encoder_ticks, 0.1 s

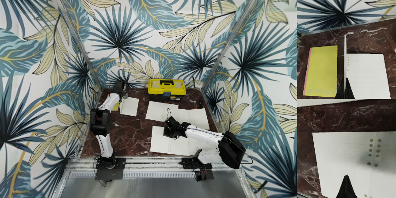R joints 44 76 40 -31 -3 54, 197 -96 50, 22 32 -92, -11 -93 -35, 0. L joints -7 110 91 -29 -9 4, 524 268 156, 67 7 -74, -8 -98 -17, 2. Camera -137 46 906, 63 -1 -78, 0 -100 1
2551,2917,2504,1693,2010,2660,0,1970,3300,3084,1720,1949,2095,2

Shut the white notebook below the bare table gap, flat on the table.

2551,2917,2504,1693,2009,2660,0,1959,3441,3257,1674,1918,2054,0
